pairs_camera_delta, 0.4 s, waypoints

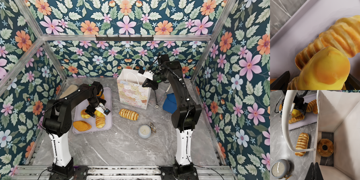R 56 -28 827, -68 35 64, 20 -75 63, 2. L -261 151 953, 2 64 77, -52 67 -54, 94. Camera 893, 0 -63 -78

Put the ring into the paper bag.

R: position x=+0 y=+0 z=+0 grip=-2 | L: position x=+1 y=+6 z=+2 rotation rx=-0.3 ry=+0.1 rz=+0.4 grip=+1
